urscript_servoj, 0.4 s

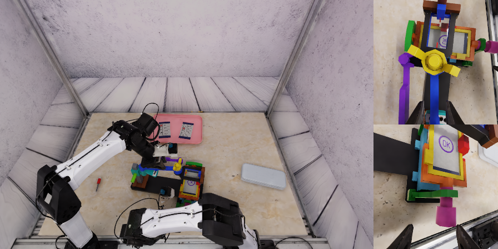R joints 88 115 87 -92 33 97, 107 -35 110, 53 -43 -73, -14 -89 43, 51. L joints -34 100 93 -67 26 55, 271 30 194, -4 -50 -87, -100 5 2, 24. Camera -133 -67 892, 66 0 -75, 0 -100 0
servoj([1.5359, 2.0033, 1.5102, -1.5977, 0.5725, 1.6908]) # right
rq_move(110) # right
servoj([-0.5906, 1.7421, 1.6156, -1.1753, 0.4453, 0.9544]) # left
rq_move(185) # left

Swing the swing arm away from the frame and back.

servoj([1.5359, 2.0045, 1.5141, -1.6719, 0.5706, 1.6936]) # right
rq_move(107) # right
servoj([-0.6096, 1.7564, 1.5921, -1.1237, 0.4362, 0.9361]) # left
rq_move(186) # left
